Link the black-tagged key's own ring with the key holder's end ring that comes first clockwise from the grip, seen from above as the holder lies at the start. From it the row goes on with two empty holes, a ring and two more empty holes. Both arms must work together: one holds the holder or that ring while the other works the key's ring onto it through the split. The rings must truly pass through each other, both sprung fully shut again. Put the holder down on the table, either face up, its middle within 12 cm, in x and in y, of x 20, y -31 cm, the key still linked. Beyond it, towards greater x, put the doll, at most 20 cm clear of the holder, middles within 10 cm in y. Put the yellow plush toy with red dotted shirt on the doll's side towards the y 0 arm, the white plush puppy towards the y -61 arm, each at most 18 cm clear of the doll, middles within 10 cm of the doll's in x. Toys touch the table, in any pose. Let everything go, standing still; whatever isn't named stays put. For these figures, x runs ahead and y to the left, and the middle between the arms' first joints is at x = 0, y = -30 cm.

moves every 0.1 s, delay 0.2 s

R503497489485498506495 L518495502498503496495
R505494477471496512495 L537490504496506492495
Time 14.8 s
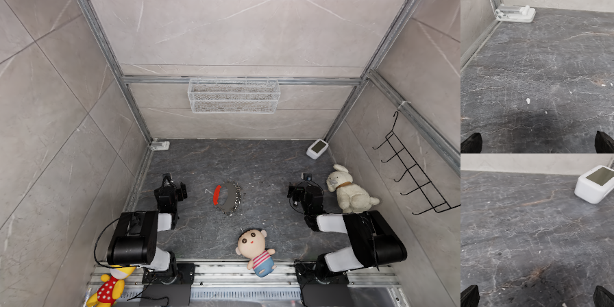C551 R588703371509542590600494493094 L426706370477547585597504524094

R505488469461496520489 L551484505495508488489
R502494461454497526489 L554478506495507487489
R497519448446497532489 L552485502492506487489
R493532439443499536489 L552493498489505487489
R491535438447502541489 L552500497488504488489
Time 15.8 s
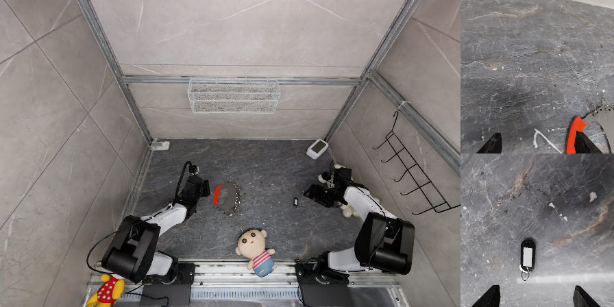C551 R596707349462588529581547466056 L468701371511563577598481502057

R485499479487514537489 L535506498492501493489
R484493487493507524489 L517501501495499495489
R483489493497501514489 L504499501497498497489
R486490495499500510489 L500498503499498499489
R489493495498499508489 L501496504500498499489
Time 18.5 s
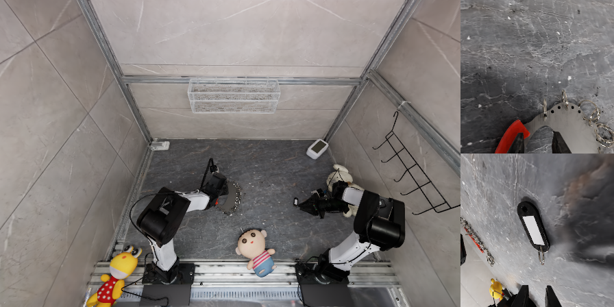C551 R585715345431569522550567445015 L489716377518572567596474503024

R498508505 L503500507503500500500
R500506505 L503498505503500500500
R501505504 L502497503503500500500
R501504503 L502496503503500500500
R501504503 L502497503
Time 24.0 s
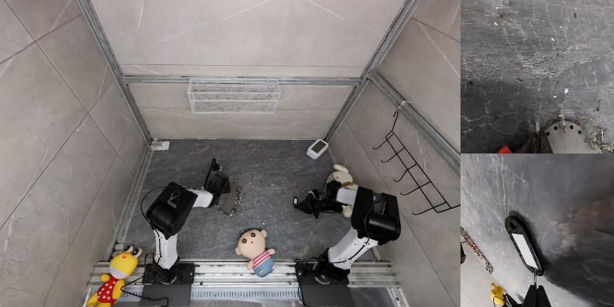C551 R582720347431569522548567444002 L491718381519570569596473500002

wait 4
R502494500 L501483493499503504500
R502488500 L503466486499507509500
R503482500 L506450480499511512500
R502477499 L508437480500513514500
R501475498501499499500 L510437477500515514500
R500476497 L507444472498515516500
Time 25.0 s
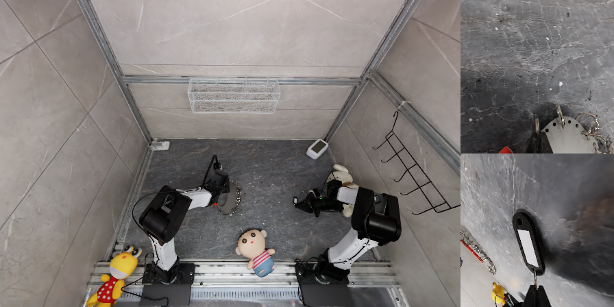C551 R582716348431569523549567444002 L493704377520571567598481491002

R495477499503496499500 L506453463497516515500
R490477501505493499500 L508456457496517514500
R481479505510489499500 L511458447496520511500
R472481508513485499500 L514458440495522508500
R467484509516483500500 L516463433494524504500
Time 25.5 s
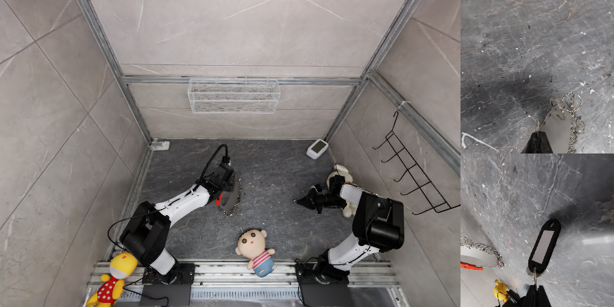C551 R581709350431569522552568448002 L498688367524575562596493472002

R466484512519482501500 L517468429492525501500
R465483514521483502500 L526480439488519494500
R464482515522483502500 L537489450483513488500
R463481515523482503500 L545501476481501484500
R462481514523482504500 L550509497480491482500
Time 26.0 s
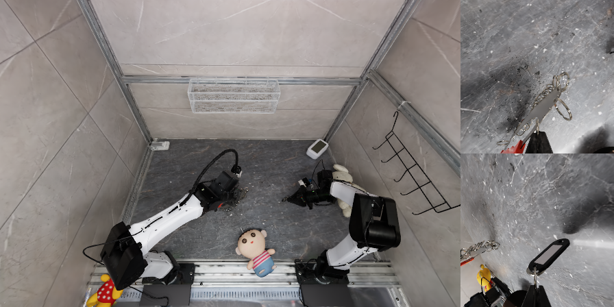C551 R566707352427566516562574474002 L508679343541580544584486447002

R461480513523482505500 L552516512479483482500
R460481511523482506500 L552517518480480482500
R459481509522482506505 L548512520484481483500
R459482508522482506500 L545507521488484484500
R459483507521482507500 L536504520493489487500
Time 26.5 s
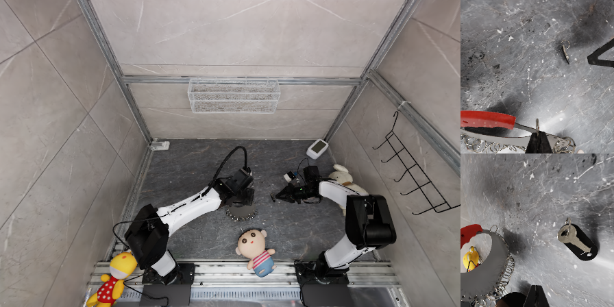C551 R551703354422561512562578504000 L524690348545583532588464470002

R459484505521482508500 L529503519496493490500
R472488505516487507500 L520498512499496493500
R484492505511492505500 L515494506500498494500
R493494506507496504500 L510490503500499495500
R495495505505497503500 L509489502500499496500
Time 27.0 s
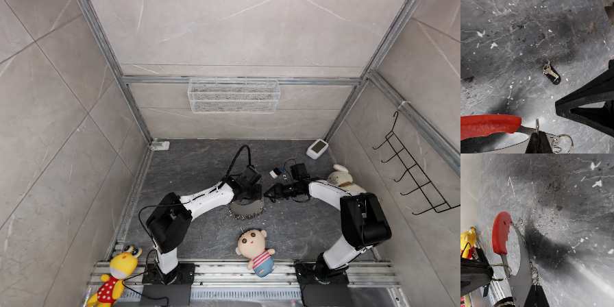C551 R540700354417556508556579526000 L531694353548582531588457478002

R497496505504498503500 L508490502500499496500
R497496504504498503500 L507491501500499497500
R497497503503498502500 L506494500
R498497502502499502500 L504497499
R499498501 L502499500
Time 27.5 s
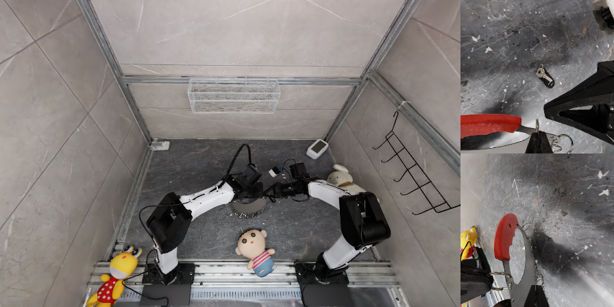C551 R539699355416554509554579530000 L532692353550581532587455479002

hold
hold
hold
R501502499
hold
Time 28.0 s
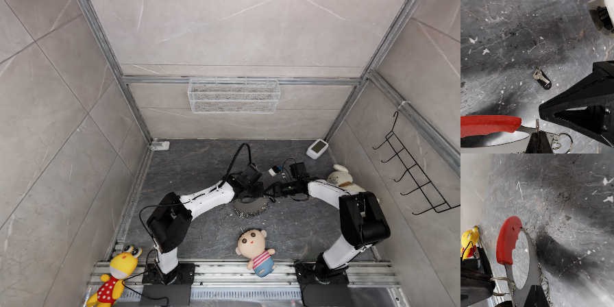C551 R539698356416553509553579531000 L533692354550580532586454479002

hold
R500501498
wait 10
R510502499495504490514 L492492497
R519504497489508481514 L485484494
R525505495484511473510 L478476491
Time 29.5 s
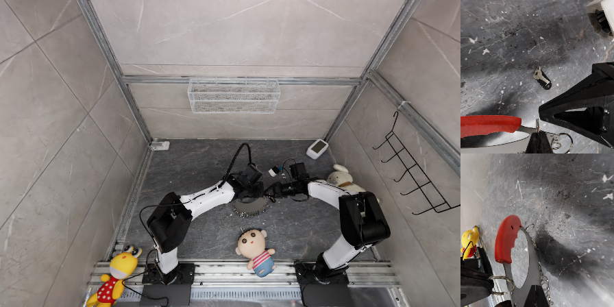C551 R539699355416554509554579529004 L533692354550580532586454479002

R528503494483511469500 L473468489501501500500
R525507490482511465500 L465466490504502500500
R521512485481511463500 L461470489505504502500
R514518483482511461500 L450478489508508506500
R511524484483512459500 L443484489510511509500
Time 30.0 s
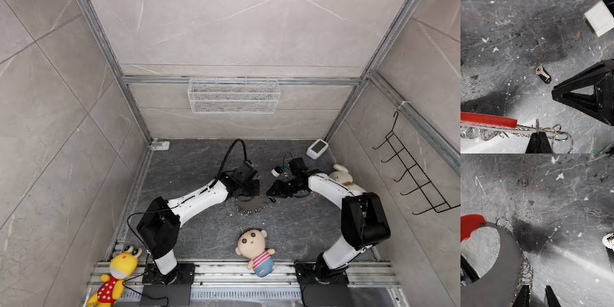C551 R545701354439579505579561509014 L525682352551580533586454479002

R507530485488514458500 L438487488513513511500
R506531486493515457500 L438488486514515512500
R505531489499515460500 L440487483515517513500
R505531495504514464500 L442487481516518514500
R506530501505512474500 L443488478516518515500
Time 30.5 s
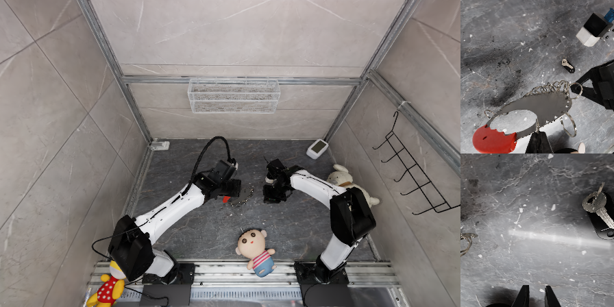C551 R541711346482598497598517494014 L500675349545580540587470462002

R507529506505509483500 L444489475515519516500
R507518509504507490500 L461494480510515512500
R508511508503504493500 L480500486506511508500
R508506504502503494500 L494505491502508505500
R508505503501502494500 L498507493500505503500
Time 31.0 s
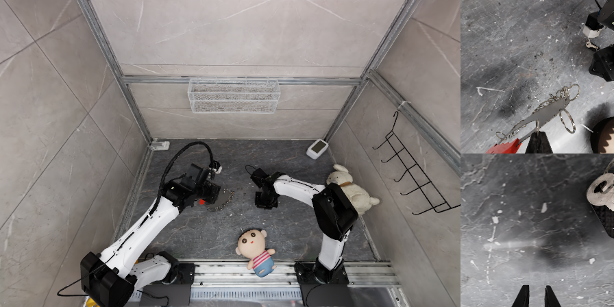C551 R540718347496600501599504488014 L484670344540580545584488447002

R509505501501501494500 L498504495500504501500
R509505501500501494500 L499503496501503500500
R508504500500501495500 L499503496
R506503499499500496500 L499500498
R503501500 L500495500
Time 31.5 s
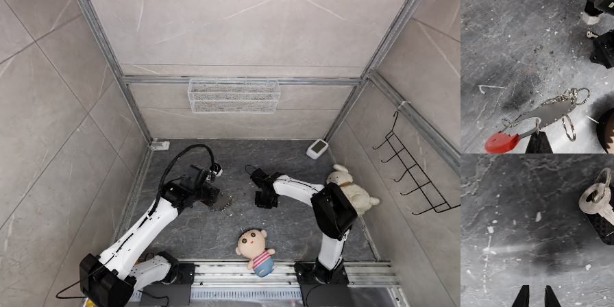C551 R542720347500600503599501486014 L484673342540581542582489443002

L501495502
L501497502
R499498500 L501498503
R499498500 L501498502
R498498501
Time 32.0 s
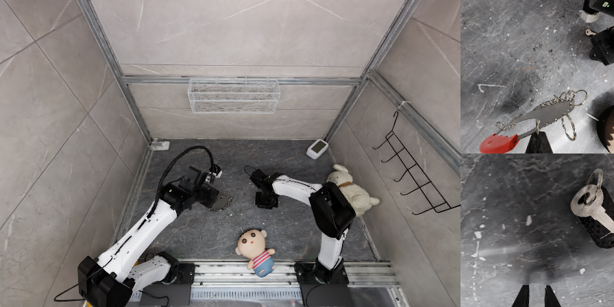C551 R543720347502600502599498486014 L484672342541580544581489443002

R498498501
R498498501
hold
hold
hold
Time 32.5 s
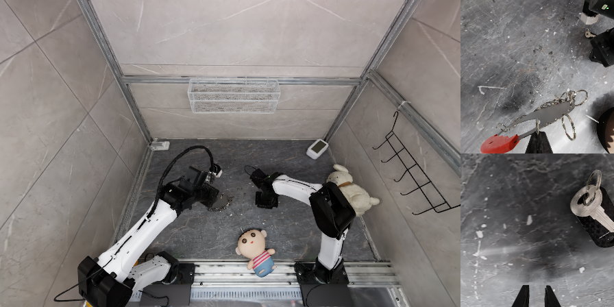C551 R543720347502600502599499486014 L484672342541580544581489443002

hold
hold
hold
hold
hold
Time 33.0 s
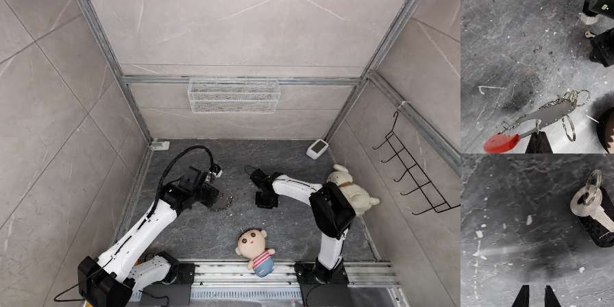C551 R543720347502600502599499486014 L484672342541580544581489443002

hold
hold
hold
hold
hold
